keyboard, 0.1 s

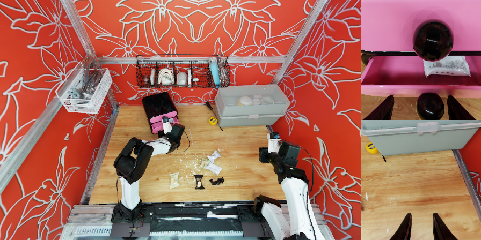R 431 711 387, 8 64 77, 100 0 -9, 31. L -98 785 570, -35 47 81, 92 3 38, 68. Camera 874, 0 77 64, 100 1 0

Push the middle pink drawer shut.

R> x1 L> a3 f2 w6
